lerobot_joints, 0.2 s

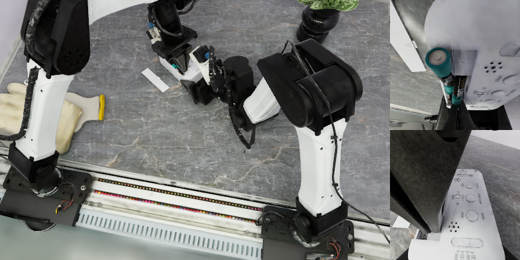R joints 36 124 43 58 -19 -8, 358 18 19, 52 77 -37, 83 -56 0, 75. L joints -29 131 110 -72 20 -81, 351 44 58, -22 -28 -94, 79 -62 0, 0. Camera -104 -73 710, 39 8 -92, 18 -98 -1
{"right_j1.pos": 35.9, "right_j2.pos": 123.8, "right_j3.pos": 42.8, "right_j4.pos": 57.9, "right_j5.pos": -19.3, "right_j6.pos": -7.7, "right_grip.pos": 83, "left_j1.pos": -28.7, "left_j2.pos": 131.2, "left_j3.pos": 110.3, "left_j4.pos": -71.7, "left_j5.pos": 20.0, "left_j6.pos": -80.8, "left_grip.pos": 0}

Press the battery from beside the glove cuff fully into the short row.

{"right_j1.pos": 36.1, "right_j2.pos": 123.7, "right_j3.pos": 42.7, "right_j4.pos": 56.3, "right_j5.pos": -18.6, "right_j6.pos": -7.8, "right_grip.pos": 37, "left_j1.pos": -27.1, "left_j2.pos": 131.8, "left_j3.pos": 111.0, "left_j4.pos": -72.7, "left_j5.pos": 19.8, "left_j6.pos": -78.4, "left_grip.pos": 0}
